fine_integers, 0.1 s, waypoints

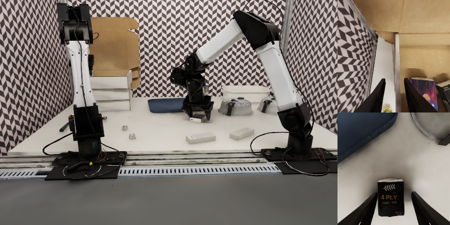R 323 -61 18, 35 -20 -92, -47 -88 2, 68. L 523 451 173, 65 3 -76, 4 -100 -1, 36. Camera -633 101 340, 95 -3 -30, -4 -100 0
32300,-6122,1835,28801,-7078,5934,6827,52345,45075,17341,-29266,-577,-10746,3611

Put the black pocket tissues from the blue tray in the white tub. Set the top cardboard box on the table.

32514,-5729,1835,28980,-7032,6091,6930,52538,44868,16541,-29384,-664,-10536,3624
